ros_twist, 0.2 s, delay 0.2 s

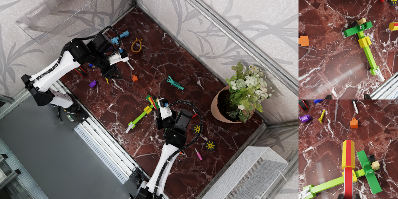R 315 -75 209, 12 76 -63, 92 -33 -23, 9. L 297 183 258, 23 -54 -81, -35 -82 45, 32. Camera 179 -152 1166, 15 15 -98, 71 -70 0

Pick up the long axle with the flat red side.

right_twist: {linear: {x: -0.002, y: -0.021, z: 0.000}, angular: {x: 0.34, y: -0.12, z: 0.06}}
right_gripper: {position: 0.000}
left_twist: {linear: {x: 0.014, y: -0.105, z: 0.014}, angular: {x: -0.18, y: -0.26, z: -0.60}}
left_gripper: {position: 0.032}
